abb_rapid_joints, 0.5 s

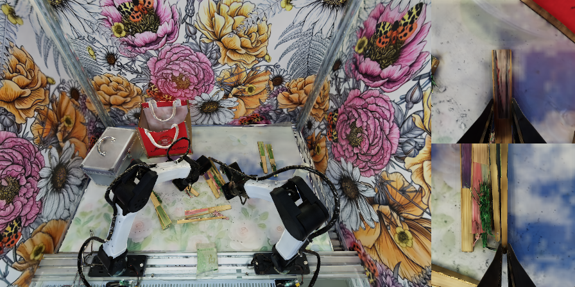R joints 31 96 44 -12 1 3, 306 -126 21, 40 21 -89, 46 -89 0, 7. L joints -40 126 86 -51 -34 -91, 360 114 14, 36 43 -83, 76 -64 -1, 27. Camera -134 -59 878, 65 -1 -76, -1 -100 0
T_ROB_R: MoveAbsJ [31.1,95.6,44.4,-12.3,0.7,3.2], vmax, fine, tool0;
T_ROB_R: g_MoveTo 7.4;
T_ROB_L: MoveAbsJ [-40.3,126.3,86.2,-51.1,-33.9,-91.2], vmax, fine, tool0;
T_ROB_L: g_MoveTo 26.6;

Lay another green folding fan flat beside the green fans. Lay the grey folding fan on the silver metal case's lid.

T_ROB_R: MoveAbsJ [30.9,90.1,51.5,-25.2,2.7,3.1], vmax, fine, tool0;
T_ROB_R: g_MoveTo 3.0;
T_ROB_L: MoveAbsJ [-39.6,122.0,91.8,-61.6,-33.8,-91.4], vmax, fine, tool0;
T_ROB_L: g_MoveTo 21.6;
